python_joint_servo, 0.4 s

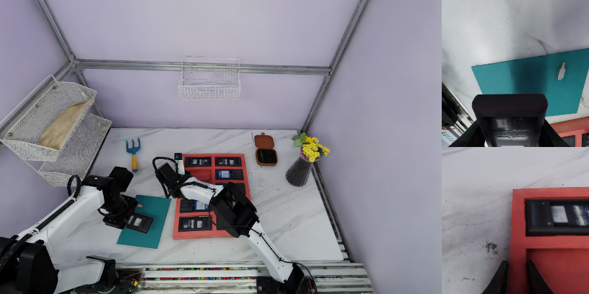R joints 54 142 109 -18 34 36, 434 124 33, 76 8 -65, 9 -100 -2, 21. L joints -7 73 49 -67 0 -85, 189 279 88, -1 0 -100, 98 -22 -1, 55. Camera -98 -54 862, 65 0 -76, 3 -100 3
right.servo_j([0.936, 2.471, 1.910, -0.309, 0.600, 0.622])
right.gripper.move(0.021)
left.servo_j([-0.121, 1.267, 0.859, -1.167, -0.008, -1.482])
left.gripper.move(0.055)

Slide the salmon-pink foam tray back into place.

right.servo_j([0.925, 2.419, 1.898, -0.291, 0.592, 0.584])
right.gripper.move(0.004)
left.gripper.move(0.040)
